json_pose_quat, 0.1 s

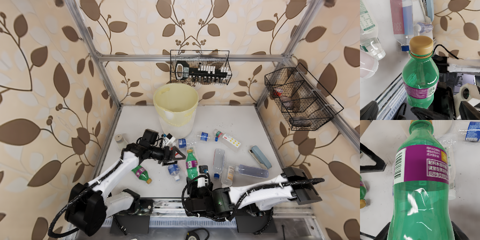R 100 -5 153, 77 31 -56, 19 -94 -27, 58. L 176 68 200, -7 -90 -44, -16 -43 89, 92. Camera -132 56 891, 63 1 -78, 0 -100 -1
{"right": {"position": [0.100, -0.005, 0.153], "rotation": [0.165, -0.882, -0.025, -0.440], "gripper": 0.058}, "left": {"position": [0.176, 0.068, 0.200], "rotation": [0.529, 0.844, -0.084, 0.012], "gripper": 0.092}}

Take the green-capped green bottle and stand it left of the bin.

{"right": {"position": [0.099, -0.005, 0.153], "rotation": [0.165, -0.883, -0.025, -0.440], "gripper": 0.048}, "left": {"position": [0.173, 0.067, 0.202], "rotation": [0.536, 0.840, -0.086, 0.012], "gripper": 0.093}}
